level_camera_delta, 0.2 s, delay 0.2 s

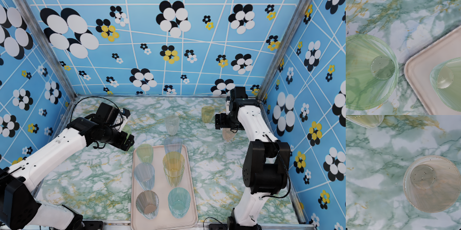R 244 742 543, -1 94 35, 100 2 -2, 89. L -218 710 458, 22 88 42, 89 0 -46, 93. Camera 889, -1 77 64, 100 1 0

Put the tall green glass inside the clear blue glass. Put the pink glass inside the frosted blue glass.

R522512513498507498499 L485501528500491499501
